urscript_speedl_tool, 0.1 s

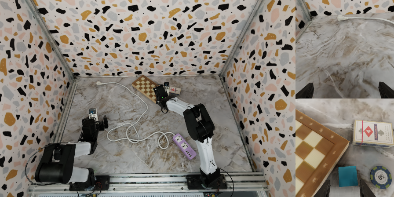R 111 919 633, 15 73 66, 98 -3 -18, 45. L -318 887 471, -12 43 90, 99 7 10, 95. Camera 964, -1 82 57, 100 1 0

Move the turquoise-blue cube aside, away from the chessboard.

speedl(in_tool([-0.001, 0.033, 0.018, 0.06, 0.02, -0.07]), a=5) # right
rq_move(135) # right
speedl(in_tool([0.000, 0.000, 0.000, 0.00, 0.00, 0.00]), a=5) # left
rq_move(0) # left
